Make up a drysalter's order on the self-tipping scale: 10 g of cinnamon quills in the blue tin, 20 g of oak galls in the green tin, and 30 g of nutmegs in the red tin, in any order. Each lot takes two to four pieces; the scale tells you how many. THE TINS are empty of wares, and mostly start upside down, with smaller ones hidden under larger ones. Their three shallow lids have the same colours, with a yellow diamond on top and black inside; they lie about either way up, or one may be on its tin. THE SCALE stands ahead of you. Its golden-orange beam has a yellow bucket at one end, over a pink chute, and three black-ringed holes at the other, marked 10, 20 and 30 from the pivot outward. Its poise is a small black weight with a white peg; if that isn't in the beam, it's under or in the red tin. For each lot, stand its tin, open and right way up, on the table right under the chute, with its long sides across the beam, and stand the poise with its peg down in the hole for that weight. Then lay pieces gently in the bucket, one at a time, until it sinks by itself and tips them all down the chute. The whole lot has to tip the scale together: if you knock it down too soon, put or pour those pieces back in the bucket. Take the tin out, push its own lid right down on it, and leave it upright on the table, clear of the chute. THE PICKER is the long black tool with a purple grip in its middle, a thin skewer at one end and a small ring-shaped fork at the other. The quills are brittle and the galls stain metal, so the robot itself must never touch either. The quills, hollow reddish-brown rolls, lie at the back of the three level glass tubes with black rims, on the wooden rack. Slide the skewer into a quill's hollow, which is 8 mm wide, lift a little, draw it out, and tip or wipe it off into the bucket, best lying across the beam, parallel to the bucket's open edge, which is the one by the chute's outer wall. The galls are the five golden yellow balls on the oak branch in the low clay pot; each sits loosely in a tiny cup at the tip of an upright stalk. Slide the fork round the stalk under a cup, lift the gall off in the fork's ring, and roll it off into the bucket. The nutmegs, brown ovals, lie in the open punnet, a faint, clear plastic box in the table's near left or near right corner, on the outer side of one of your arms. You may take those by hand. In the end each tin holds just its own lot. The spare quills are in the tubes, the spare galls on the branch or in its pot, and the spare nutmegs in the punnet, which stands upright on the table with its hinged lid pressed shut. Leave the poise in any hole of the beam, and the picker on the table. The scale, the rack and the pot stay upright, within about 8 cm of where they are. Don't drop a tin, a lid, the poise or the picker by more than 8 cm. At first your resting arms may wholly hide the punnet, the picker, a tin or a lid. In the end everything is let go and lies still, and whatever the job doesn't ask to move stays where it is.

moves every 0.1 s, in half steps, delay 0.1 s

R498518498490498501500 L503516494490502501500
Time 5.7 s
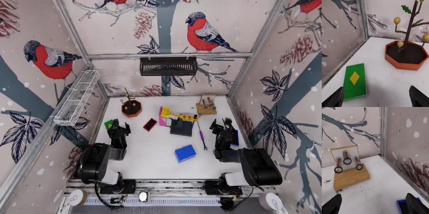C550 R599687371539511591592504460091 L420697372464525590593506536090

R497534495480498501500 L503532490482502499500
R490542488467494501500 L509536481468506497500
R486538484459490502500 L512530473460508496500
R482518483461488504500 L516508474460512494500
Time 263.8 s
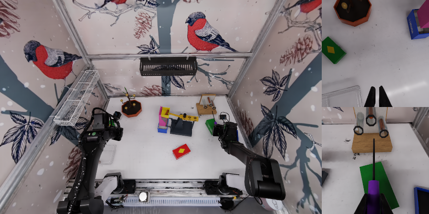C550 R592699372504553585600500496015 L436673346516582554596499473004

R497474522512494500490
R497474522512494500490
R497476518510494499490
R498482512508496501490
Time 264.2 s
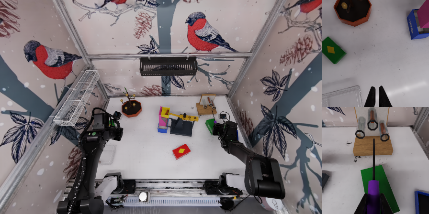C550 R592697374502550587600500498015 L436673346516582554596499473004

R499490506
hold
hold
R502504498
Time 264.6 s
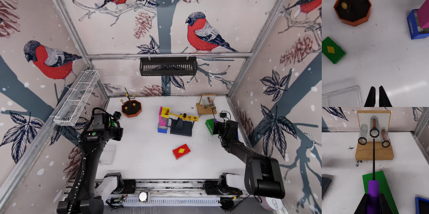C550 R591696375501547588600500499015 L436673346516582554596499473004

R502504498
R502504498
R500504498
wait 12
R500502502
hold
R499500510
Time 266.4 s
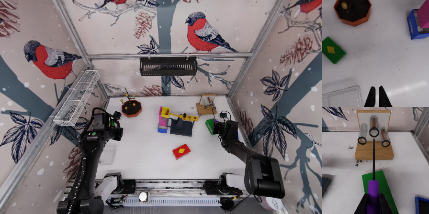C550 R592696375501548588600500499015 L436673346516582554596499473004

R498496516
R498492524500498500490
R500486528
R500484528
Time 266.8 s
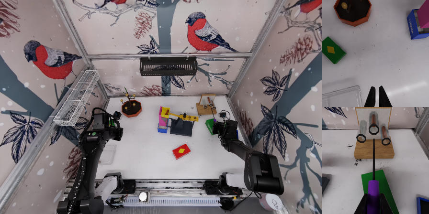C550 R592697377501549587600500499015 L436673346516582554596499473004

R500486526
R498488526
R498486528
R498488530
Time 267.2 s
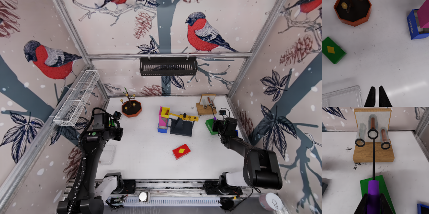C550 R592697381501550587600500499015 L436673346516582554596499473004

R496488530
R495490532502496498490
R493488531
R493488531
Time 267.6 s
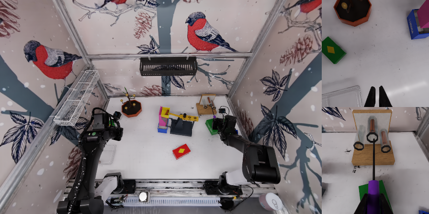C550 R593697385500550587600501499015 L436673346516582554596499473004

R494490529
R493490523
R493490517
R492490511
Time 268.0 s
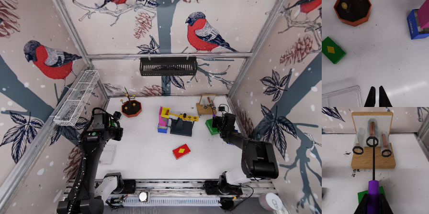C550 R593697387500550587600501500015 L436673346516582554596499473004

R493490509
R493490509
R493490509
R495490507
R499492506
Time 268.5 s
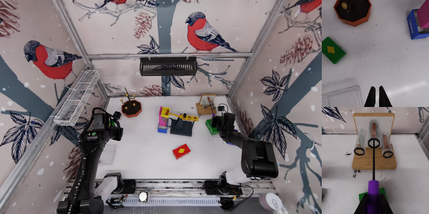C550 R592696388499550587600501501015 L436673346516582554596499473004

R502496502
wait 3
R500498502
R499498504
R501498508
R500498512
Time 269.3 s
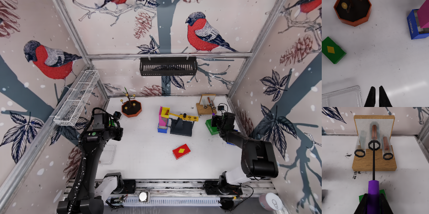C550 R592696389500549587600500501015 L436673346516582554596499473004

R500498512
R501498510
R499498506
hold
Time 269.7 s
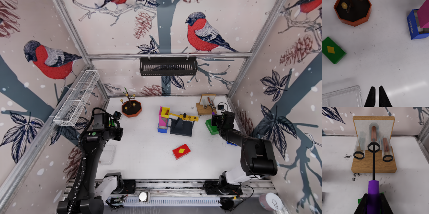C550 R592696391500549587600500500015 L436673346516582554596499473004

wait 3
R499500504
R499500506
R500500514
R499502520
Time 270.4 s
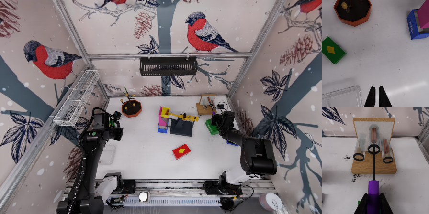C550 R592696392500549587600500501015 L436673346516582554596499473004

R500502526
R500502528
R500502528
R500502528
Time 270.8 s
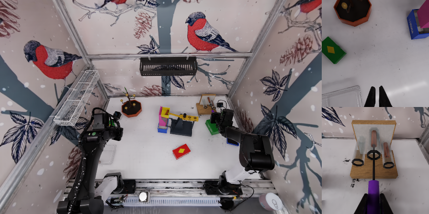C550 R592695397499549587600500501015 L436673346516582554596499473004

R500506526498498502490
R500508524
R500510516492498503490
R499510508490500503490
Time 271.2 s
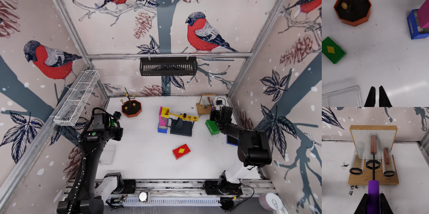C550 R592695402499548588600499501015 L436673346516582554596499473004

R500506500488500502490
R499504494486500502490
R499500490488500502490
R500496488492500503490
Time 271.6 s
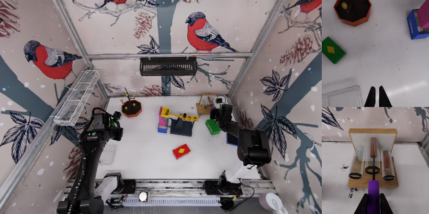C550 R593694403499550586600500501015 L436673346516582554596499473004

R500498488494500501490
R500498486
R499494490
R501490490
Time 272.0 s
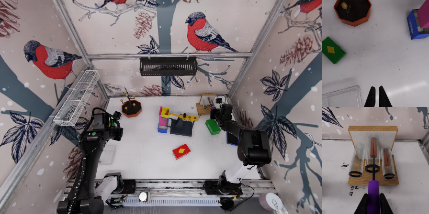C550 R593695402499552585600500501015 L436673346516582554596499473004

R501490492
R501490492
R501488492
R501488492
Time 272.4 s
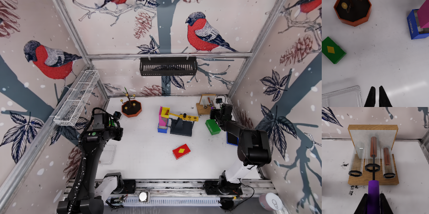C550 R593695402499553585600500501015 L436673346516582554596499473004

R501488494
R501492496
hold
hold
